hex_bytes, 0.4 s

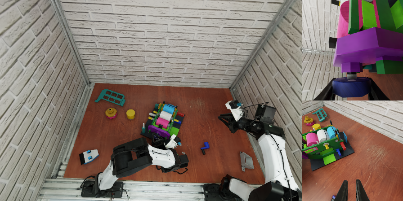R 385 654 408, -53 54 65, 78 0 63, 15. L 53 797 358, -31 21 93, 29 95 -12, 47. Camera 905, 3 79 61, 100 -4 0

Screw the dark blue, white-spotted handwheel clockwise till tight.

800800800800800800D758047FD7FF5D280A5CA9C0
